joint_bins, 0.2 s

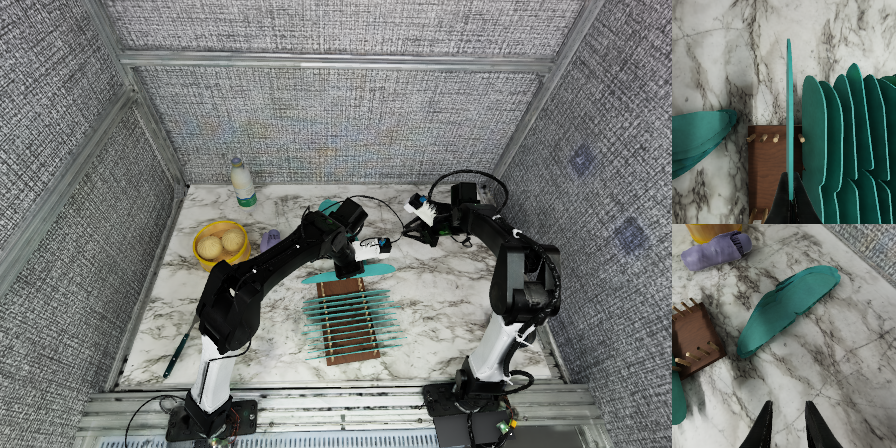R joints -7 107 77 -36 -48 -55, 427 -228 133, 36 70 -62, 87 -49 -5, 24. L joints -45 118 104 -55 16 39, 308 -65 129, 5 -43 -90, -100 -6 -2, 2. Camera -123 50 896, 61 -7 -79, -8 -100 3

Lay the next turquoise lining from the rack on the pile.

128 129 129 126 128 128 69 128 130 135 124 127 129 0
